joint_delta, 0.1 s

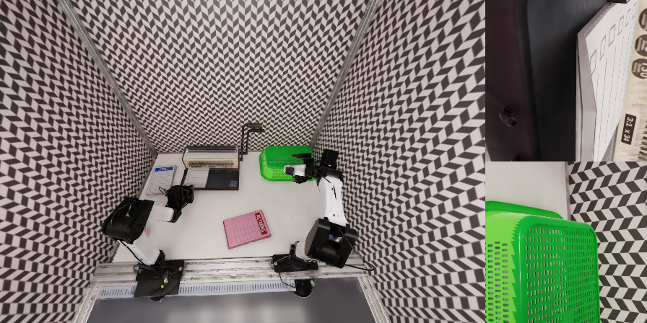R joints -23 78 70 -37 -44 -105, 374 -337 261, 73 43 -53, 60 -5 80, 89. L joints -14 99 27 47 -2 -94, 403 216 59, 88 -17 -44, 44 -2 90, 2. Camera -126 -61 883, 65 -3 -76, -5 -100 0

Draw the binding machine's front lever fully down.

R500500500500500500501 L452421416520475488498
